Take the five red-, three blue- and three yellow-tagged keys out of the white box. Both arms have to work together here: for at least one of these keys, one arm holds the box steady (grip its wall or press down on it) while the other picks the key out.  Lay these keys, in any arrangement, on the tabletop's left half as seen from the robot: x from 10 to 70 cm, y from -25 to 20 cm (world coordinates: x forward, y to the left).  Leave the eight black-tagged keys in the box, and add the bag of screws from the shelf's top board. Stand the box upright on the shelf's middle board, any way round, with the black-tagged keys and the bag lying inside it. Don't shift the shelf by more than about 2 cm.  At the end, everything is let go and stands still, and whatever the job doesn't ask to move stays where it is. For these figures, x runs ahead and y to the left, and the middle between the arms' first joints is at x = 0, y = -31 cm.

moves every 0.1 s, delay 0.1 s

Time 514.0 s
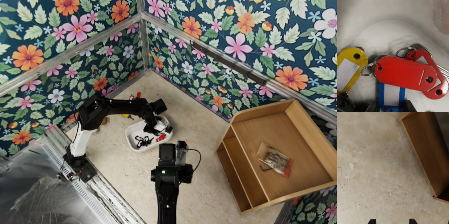C556 R524699313549582530587458473033 L487750381524597489457501410022

L497496500
L499496500
L501496501
L503497501
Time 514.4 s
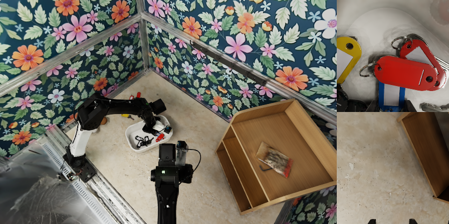C556 R524699313549582530587458473033 L485750381521597490457500410022

L504497501
L505497501
L505496501
L505497501
L505497501
L505497501
L504497501
L504497501
L504497500
L504498501
L504500500
L503501500
L503501500
L502501499500500499514
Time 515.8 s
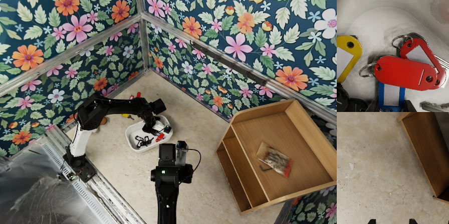C556 R524699313549582530587458473033 L485750381521597490457500410022

L502501499500500499508
L501501499500500500505
hold
hold
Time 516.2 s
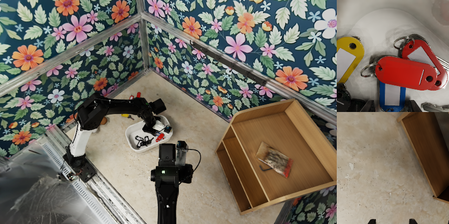C556 R524699313549582530587458473033 L485750382522597490457501410030

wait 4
L496483501
L491465503
L489446503500496499500
L488434505500492499500
L491445499499479499500
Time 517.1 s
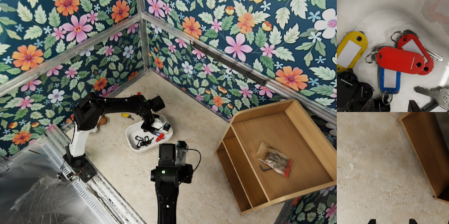C556 R524699313549582530587458473033 L484741382523597491458502409030

L492463492498468500500
L493481486496459502500
L495490484496454503500
L498492484497451502504
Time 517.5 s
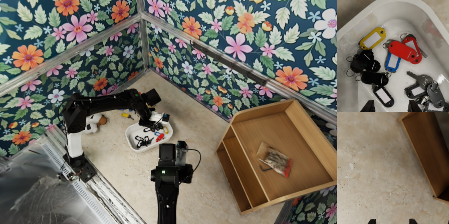C556 R524699313549582530587458473033 L483727380528596497484502401030

L499490488499448501500
L500488491500447499505
L501486493501446498500
L499487494501446499500
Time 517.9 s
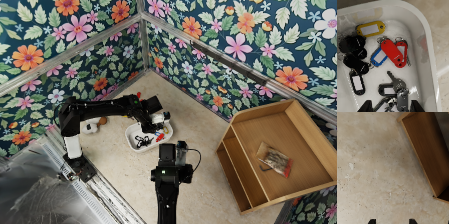C556 R524699313549582530587458473033 L484724373526596506529498404035

L498487494501446499500
L497489499502460500500
L498490504503474500500
L497495508503485501500
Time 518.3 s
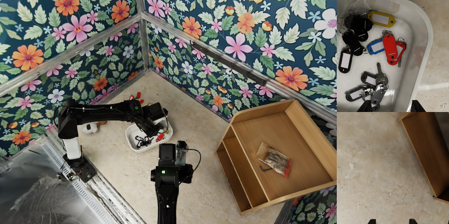C556 R524699313549582530587458473033 L484721369522596515566497425036

L498497508503491501500
L499497508504494501500
L500497508504496501500
L500497506503498501500
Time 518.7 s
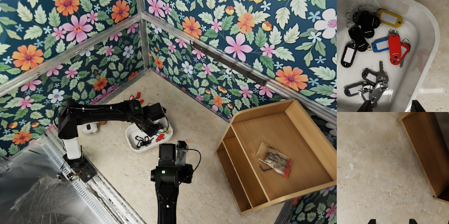C556 R524699313549582530587458473033 L484721370520596518573498431036

L500499504
L500502502
L499503501
L500504500
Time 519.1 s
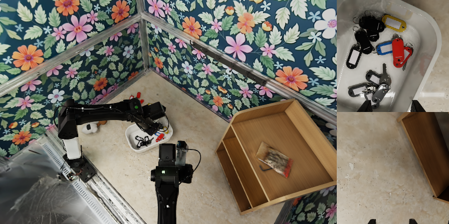C556 R524699313549582530587458473033 L484719372520596521574499433036

L501504499
L501503499
L501502500
hold
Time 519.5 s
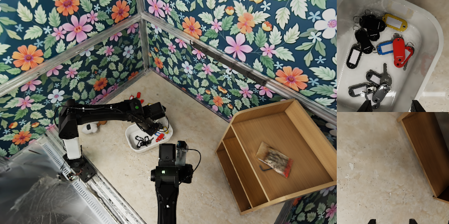C556 R524699313549582530587458473033 L484720372519596521574500433036

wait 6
L509512504497505503500
L517524509495511506500
L523534512492515509500
L521539514490517510500
